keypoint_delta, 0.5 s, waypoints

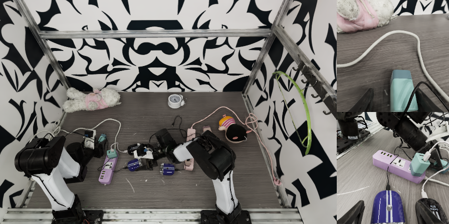R -149 829 368, -92 36 -19, -27 -20 94, 76. L -363 865 497, 21 37 91, 98 -2 -22, 55. Camera 891, 0 78 63, 100 0 0

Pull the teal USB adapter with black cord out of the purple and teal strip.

R495508513507487486501507472 L499495500504499500496498502
